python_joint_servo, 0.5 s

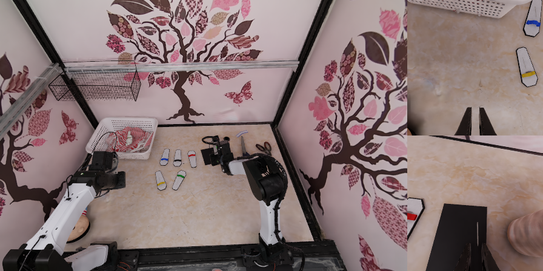R joints 20 117 61 16 2 2, 482 -136 39, 74 22 -63, 29 -96 0, 15. L joints -3 67 53 -50 -3 -7, 276 301 151, 45 3 -89, 8 -100 0, 12. Camera -128 -49 894, 66 -3 -75, -4 -100 0
right.servo_j([0.349, 2.041, 1.065, 0.285, 0.041, 0.035])
right.gripper.move(0.015)
left.servo_j([-0.051, 1.173, 0.931, -0.871, -0.049, -0.117])
left.gripper.move(0.012)

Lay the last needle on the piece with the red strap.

right.servo_j([0.344, 2.107, 1.105, 0.316, 0.038, 0.032])
right.gripper.move(0.016)
